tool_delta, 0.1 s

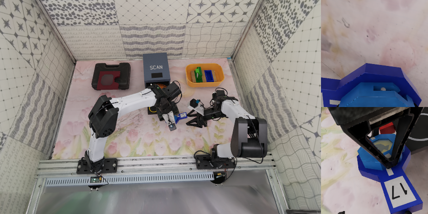R 154 828 393, -82 57 1, 17 24 96, 52. L 58 843 414, 32 95 -2, -91 31 -27, 62. Camera 941, 0 87 49, 100 0 0

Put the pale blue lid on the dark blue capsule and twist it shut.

R504496500501501503500 L497479479509498502490
